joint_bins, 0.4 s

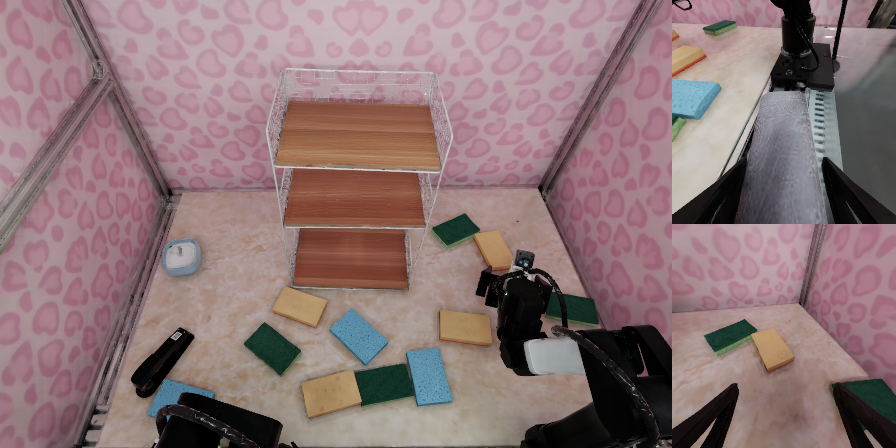R joints 4 89 19 50 25 3, 376 -346 105, 89 -35 -31, -33 -94 10, 94. L joints -104 103 21 51 -22 -12, -26 -68 25, 18 -85 -50, -98 -21 0, 77. Camera -111 55 885, 64 0 -77, 0 -100 -1

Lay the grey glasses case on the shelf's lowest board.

128 128 128 128 128 128 253 128 128 128 128 127 128 60
